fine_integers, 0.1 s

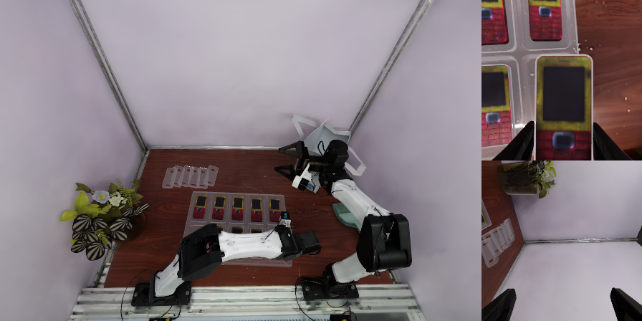R 349 -120 339, 11 99 -1, 3 1 100, 94. L 146 -144 86, 42 -18 -89, -16 -98 12, 55. Camera -127 56 903, 65 -5 -76, -4 -100 3
34942,-12042,33923,1595,21867,21667,9376,14622,-14408,8572,29036,-1987,6687,5526

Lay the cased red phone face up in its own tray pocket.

34930,-12025,34245,1470,21813,21628,9367,15300,-13825,6532,29640,-1380,7508,1512
